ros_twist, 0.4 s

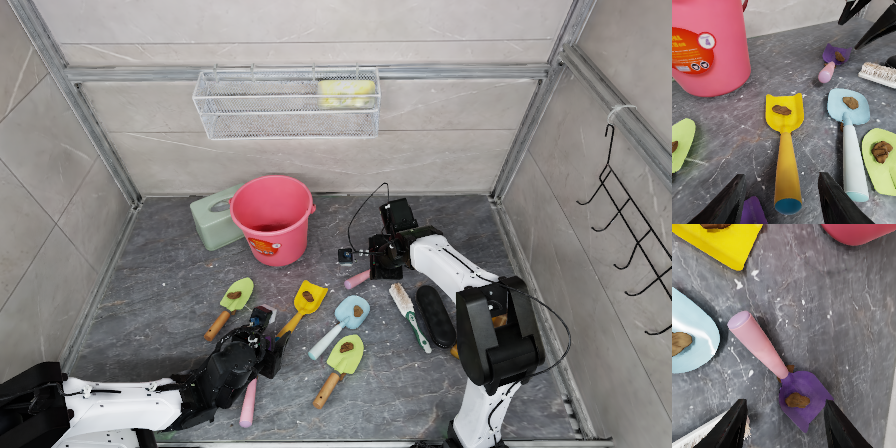R 415 -154 105, 40 31 -86, 91 2 42, 50. L 241 71 97, 82 -39 -41, -44 -90 -2, 51. Camera -129 -64 888, 65 0 -76, -1 -100 -1

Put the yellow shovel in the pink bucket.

right_twist: {linear: {x: 0.006, y: 0.026, z: -0.002}, angular: {x: -0.38, y: 0.19, z: 0.57}}
right_gripper: {position: 0.050}
left_twist: {linear: {x: 0.001, y: 0.000, z: 0.000}, angular: {x: 0.00, y: 0.00, z: 0.00}}
left_gripper: {position: 0.050}
